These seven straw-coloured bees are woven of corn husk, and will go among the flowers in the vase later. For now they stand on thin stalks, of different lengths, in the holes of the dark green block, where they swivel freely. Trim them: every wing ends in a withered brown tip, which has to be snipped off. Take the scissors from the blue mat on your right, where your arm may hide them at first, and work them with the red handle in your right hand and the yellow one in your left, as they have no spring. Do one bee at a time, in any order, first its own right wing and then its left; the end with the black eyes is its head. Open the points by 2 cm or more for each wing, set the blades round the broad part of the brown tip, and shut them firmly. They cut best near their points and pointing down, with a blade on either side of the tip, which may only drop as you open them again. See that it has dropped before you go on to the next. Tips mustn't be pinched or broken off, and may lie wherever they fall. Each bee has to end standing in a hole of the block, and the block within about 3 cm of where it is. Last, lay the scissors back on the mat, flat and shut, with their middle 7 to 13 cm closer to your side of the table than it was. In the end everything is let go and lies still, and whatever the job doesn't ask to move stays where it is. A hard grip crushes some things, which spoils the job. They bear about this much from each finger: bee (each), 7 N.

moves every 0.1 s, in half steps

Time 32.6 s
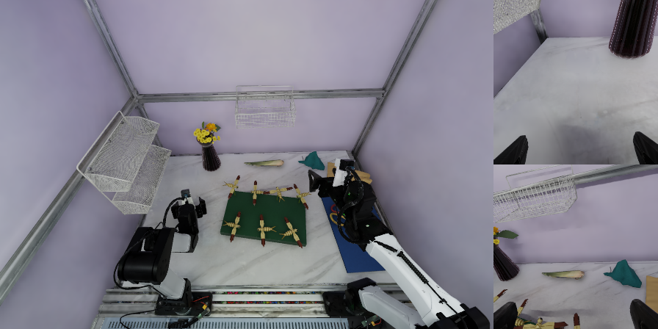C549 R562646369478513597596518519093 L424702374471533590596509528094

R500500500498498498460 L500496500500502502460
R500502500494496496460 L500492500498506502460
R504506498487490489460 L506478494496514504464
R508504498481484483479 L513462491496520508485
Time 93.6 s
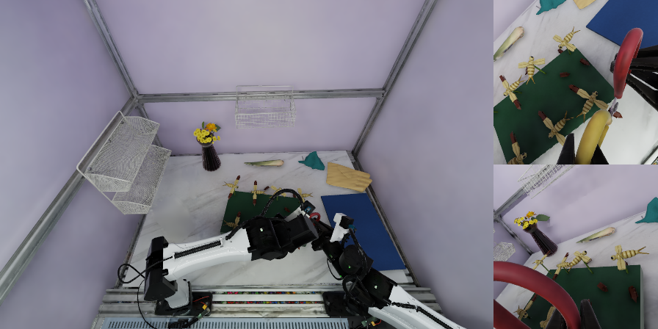C549 R551672334464509593582550526010 L529663325534571562572522435011

R520510507492506508491 L496518498509498476490
R526512507487506525491 L488514493512496467490
R520488507489506525491 L494486496511498475490
R512466505493506518491 L500464500509498486490
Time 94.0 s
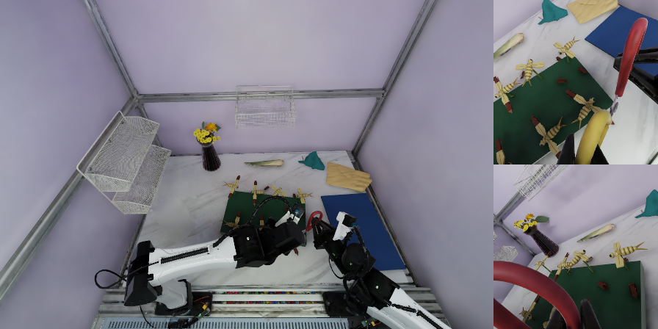C549 R553672335464510593578557524010 L527664325543563565576513436011

R501446520497506510491 L499442516508500498490
R498428536502506508491 L494426530512500503490
R491442556505506510491 L489440549514500505490
R486464563507506510491 L487464559514500505490
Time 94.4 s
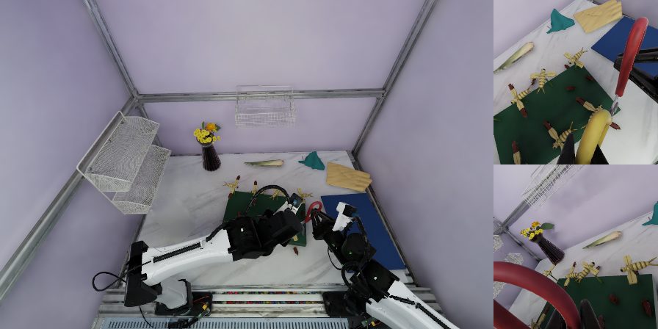C549 R551664340463508593577559525010 L524656330542561567577515437011

R486486563506504508491 L489484559512502507490
R491486558508506508491 L493486556514502505490
R495484550508506506491 L497486548514504503490
R502486532506508504491 L504488532512504503490
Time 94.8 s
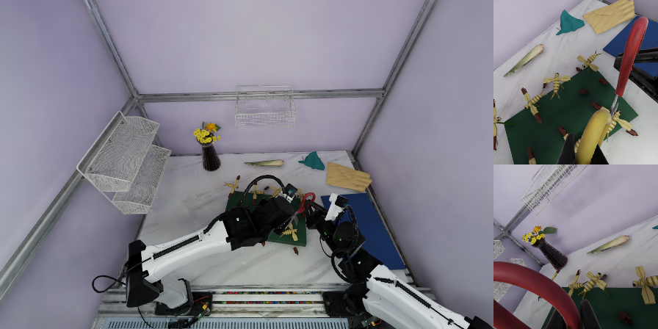C549 R547664349462505592574561527010 L521655338540561568577519439011

R505486526506508504491 L506490526510504501490
R507490524504508502491 L509488525510504501490
R506492526502508502491 L507488524510504501490
R506492526502508500491 L507490524510504501490
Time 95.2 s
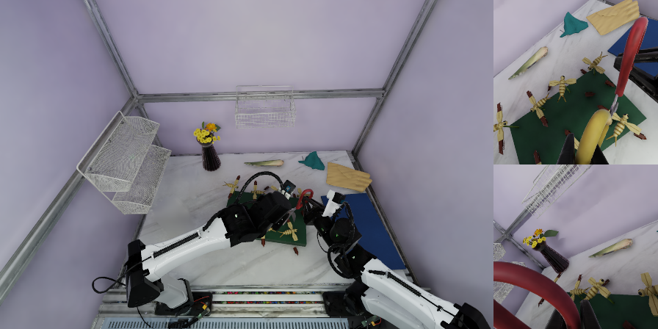C549 R546664352462503593574561528010 L520655341540560569576521439011

R507494524502508500491 L509492523508504500490
R507496520500508500491 L509494519508504500490
R507496518500508500491 L509494517508504500490
R507498520500508500491 L509496519508504500490
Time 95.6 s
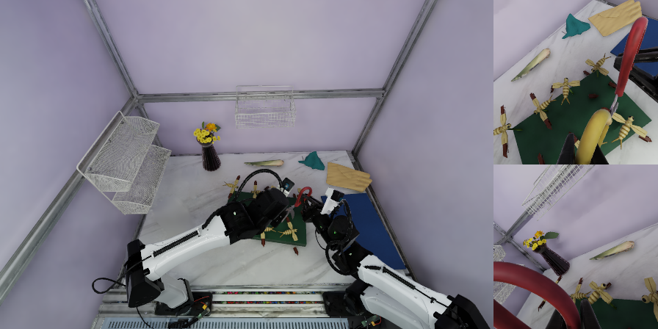C549 R545663354462502593573562529010 L519654343540560570576522438011

R507498518500508500491 L511496517508502498490
R509498515500508500491 L511494513506502498490
R511496511500508500491 L514494509506502498490
R512494509500508500491 L516492507506502498490
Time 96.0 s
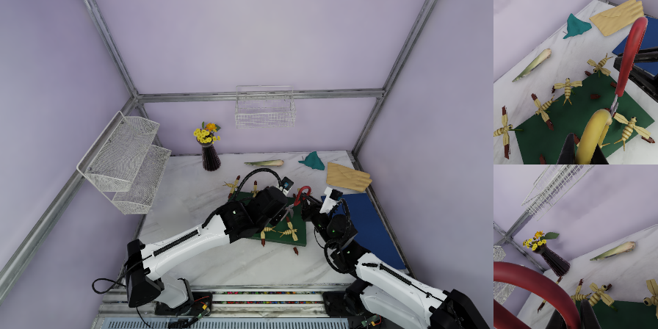C549 R545664355462501593573562529010 L519654344540559570576522438011

R512496509498508500491 L514494507506502498490
R512496509498508500491 L514492507506502498490
R512496509498508500491 L514494507506502498490
R508498506498506500491 L512496505
R506502504 L512498505
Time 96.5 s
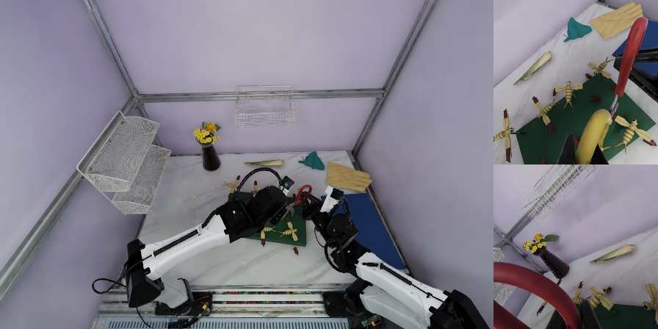C549 R546662356463500593574561529010 L519653345540558571575523438011

R506504504 L510500503
R504506502 L508502500
R504506502 L508502500
R502506500 L506502500
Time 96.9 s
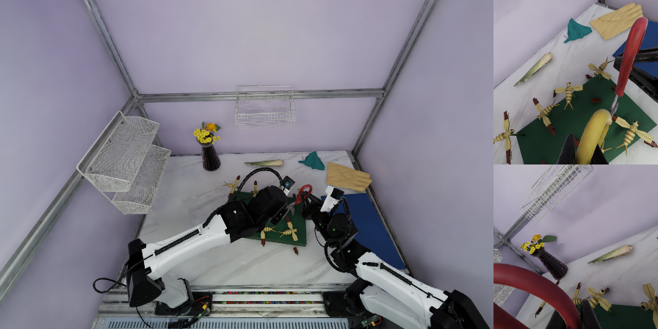C549 R546663356465501594574561527010 L520654345540558571575523438011

R502504500
hold
hold
hold
hold
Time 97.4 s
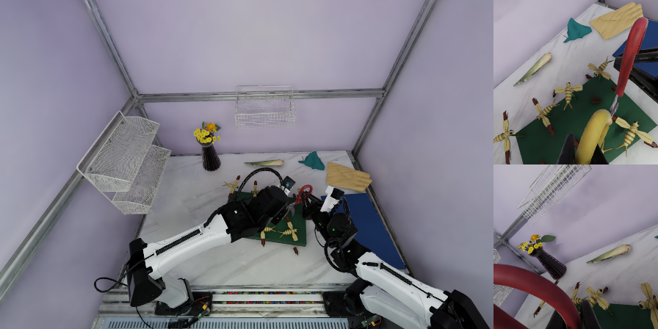C549 R546663356465502594575561526010 L520654346540558571575524438011

hold
hold
R500506500 L502504502
R502512502 L504510502
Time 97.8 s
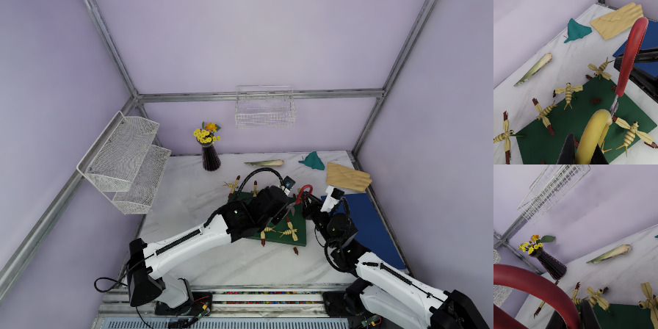C549 R547663357466502594574562526010 L520654346540557571575524438011

R506532504 L508528504
R506550504 L510546507
R506562500 L510558505
R504562496 L508560500
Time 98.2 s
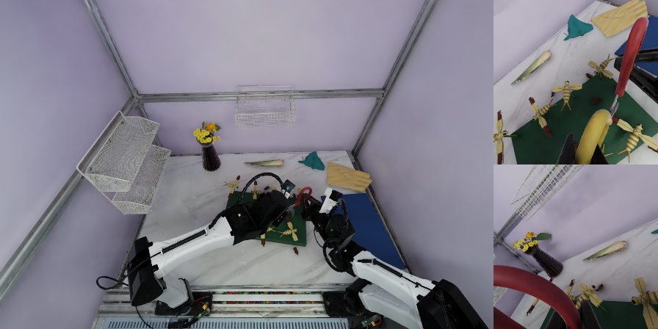C549 R547670358466503594575562525010 L521661347539557572576524440011

R500542494504498496491 L508540500498502502490
R498524492506498494491 L508522500496502506490
R496508492509498490491 L508506500496504508490
R495500490509498488491 L508500500495504510490
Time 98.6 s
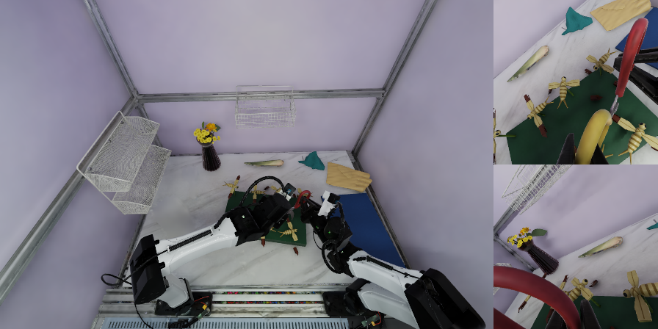C549 R548674358466504594576560525010 L522665347538559571576525439011

R493492490511498483491 L512492501493504518490
R487490487513498475491 L516490501491502524490
R473478480517490477491 L520498497489504521490
R461468478519484483491 L523506489489506515490
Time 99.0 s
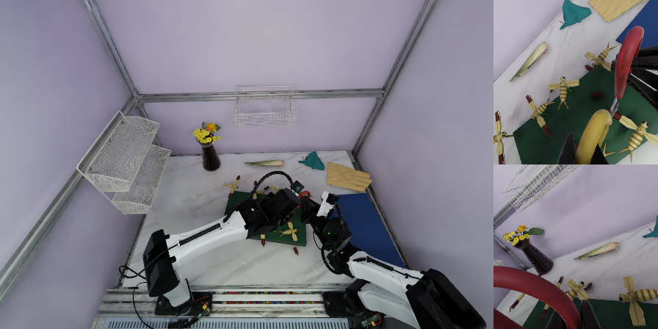C549 R548673358468503595581553526010 L525664348532565569572531438011

R453458473521478489491 L525514485488508507490
R440446468525472491491 L531522484488510505490
R440446468525470491491 L529524484488510503490
R440446470525468491491 L525524483488510501490
